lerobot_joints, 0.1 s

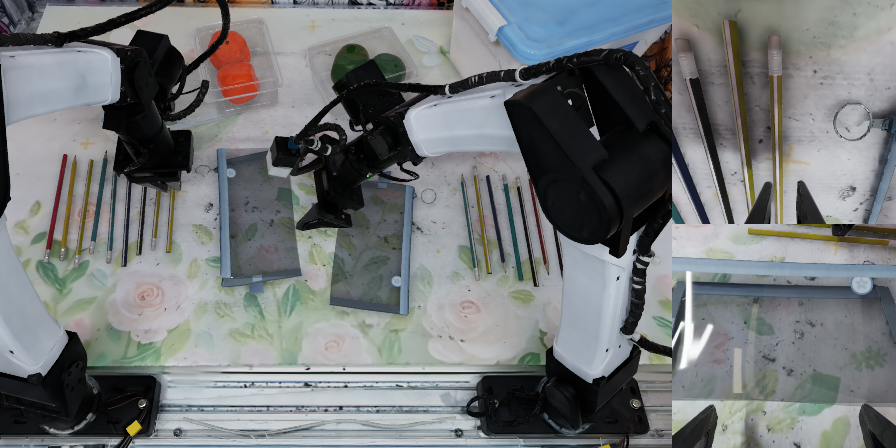R joints 36 116 67 -15 -39 -54, 292 31 41, -7 71 -70, 99 14 4, 90. L joints -13 107 67 -49 1 -17, 321 230 31, 3 -1 -100, 6 -100 1, 16. Camera -119 -8 704, 48 -2 -88, 0 -100 2
{"right_j1.pos": 35.5, "right_j2.pos": 115.8, "right_j3.pos": 66.9, "right_j4.pos": -14.7, "right_j5.pos": -39.0, "right_j6.pos": -54.3, "right_grip.pos": 96, "left_j1.pos": -12.5, "left_j2.pos": 106.8, "left_j3.pos": 66.6, "left_j4.pos": -48.6, "left_j5.pos": 0.6, "left_j6.pos": -16.6, "left_grip.pos": 17}

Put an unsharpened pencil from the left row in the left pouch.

{"right_j1.pos": 36.2, "right_j2.pos": 118.9, "right_j3.pos": 65.7, "right_j4.pos": -12.4, "right_j5.pos": -38.3, "right_j6.pos": -53.6, "right_grip.pos": 95, "left_j1.pos": -12.4, "left_j2.pos": 108.7, "left_j3.pos": 64.9, "left_j4.pos": -46.8, "left_j5.pos": 0.5, "left_j6.pos": -16.5, "left_grip.pos": 17}
